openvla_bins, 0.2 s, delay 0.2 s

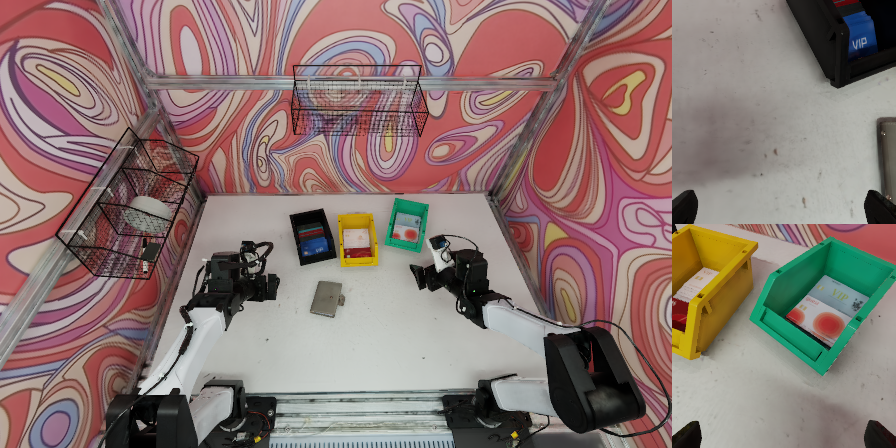R 262 109 906, -34 -32 89, 91 -35 22, 91. L -208 155 860, 19 -4 98, 98 3 -19, 91. Camera 878, 0 -64 -77

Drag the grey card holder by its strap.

108 135 126 119 117 104 255 138 135 119 105 138 135 255
